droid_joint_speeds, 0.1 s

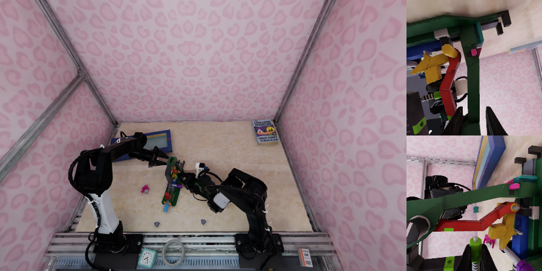R joints 50 111 30 72 -5 84, 281 52 98, 57 81 -16, -2 -18 -98, 12. L joints -5 115 77 -50 66 -77, 355 118 117, -7 -91 -40, 96 -18 23, 28. Camera -114 -80 884, 64 1 -77, 0 -100 -2

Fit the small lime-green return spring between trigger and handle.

[0.06, 0.03, 0.06, 0.00, 0.15, 0.18, 1.00, 0.00, 0.00, 0.00, 0.00, 0.00, 0.00, 0.70]
